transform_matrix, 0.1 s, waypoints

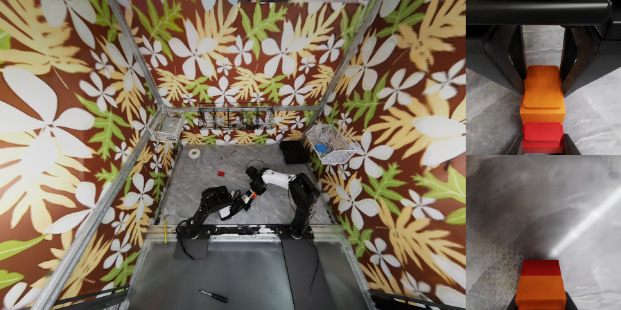R 247 -96 35, 1 1 -100, -77 -64 -1, 30. L 216 -59 17, 60 -72 -36, -77 -64 0, 31. Camera -138 52 922, 64 2 -77, 0 -100 -2
right matrix: 0.638 -0.770 0.006 0.247 -0.770 -0.638 0.007 -0.096 -0.002 -0.009 -1.000 0.035; gripper: 0.030
left matrix: 0.228 -0.769 0.597 0.216 -0.279 -0.639 -0.717 -0.059 0.933 -0.003 -0.360 0.017; gripper: 0.031

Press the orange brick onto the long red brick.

right matrix: 0.645 -0.764 -0.020 0.243 -0.764 -0.645 -0.008 -0.098 -0.007 0.020 -1.000 0.031; gripper: 0.000
left matrix: 0.237 -0.759 0.606 0.216 -0.275 -0.651 -0.708 -0.059 0.932 0.002 -0.363 0.018; gripper: 0.000
